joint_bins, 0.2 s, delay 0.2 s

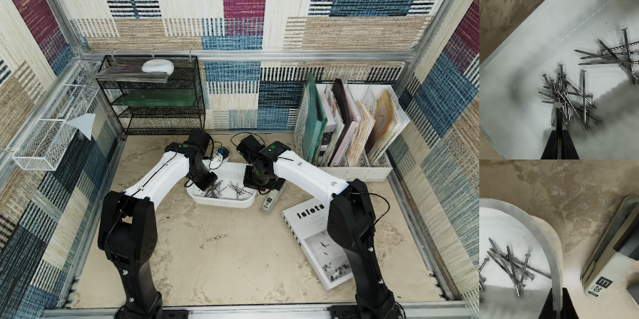R joints 39 126 114 -62 6 50, 395 -8 99, 25 9 -96, -18 -97 -13, 5. L joints -18 106 88 -52 3 30, 405 161 117, 28 -16 -95, -74 -67 -10, 5. Camera -112 62 886, 62 -2 -78, -2 -100 0

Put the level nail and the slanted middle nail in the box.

128 127 126 129 128 128 0 128 127 128 129 129 128 48
